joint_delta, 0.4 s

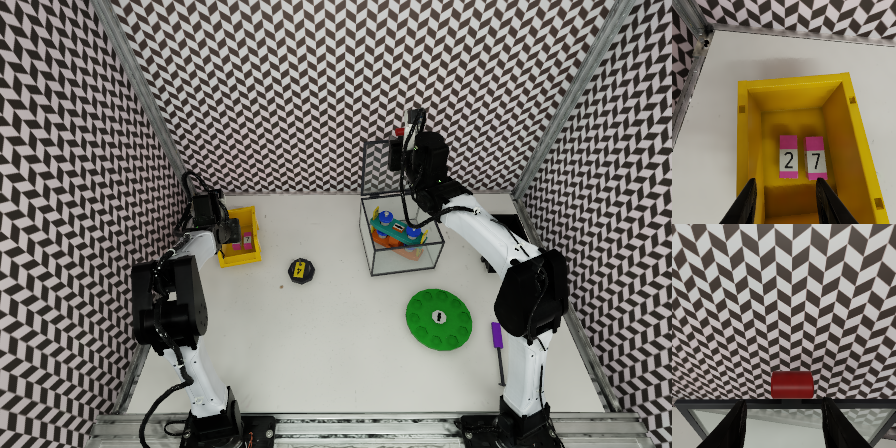R joints 22 117 107 4 14 1, 592 -99 354, 98 14 -12, 14 -99 1, 50. L joints 10 108 73 -10 2 2, 500 385 109, 68 9 -72, 13 -99 0, 42. Camera -117 62 886, 63 1 -77, 0 -100 -1

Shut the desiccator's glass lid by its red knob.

R490535553484490499501 L500500500500500500499
